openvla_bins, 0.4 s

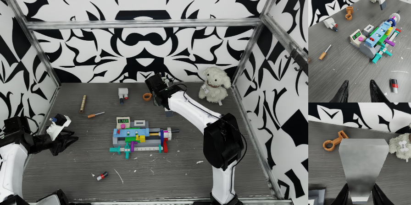R 59 -30 892, 17 -9 98, 98 -12 -18, 36. L -332 138 750, 60 -6 80, 67 57 -47, 30. Camera 861, 0 -64 -77

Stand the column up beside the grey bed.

86 132 107 157 117 124 64 128 128 128 128 128 128 85
